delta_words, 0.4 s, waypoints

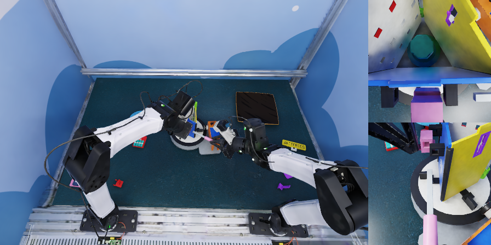R 117 727 409, -77 49 42, 50 4 87, 11. L -11 713 453, 21 91 36, 86 0 -51, 9. Camera 847, 0 82 57, 100 0 0

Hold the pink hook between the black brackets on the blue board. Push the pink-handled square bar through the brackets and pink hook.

R up 7 away 8 tipaway 2 tipleft 2 close 11 L down 3 away 5 tipnear 1 ccw 1 tipleft 2 close 9
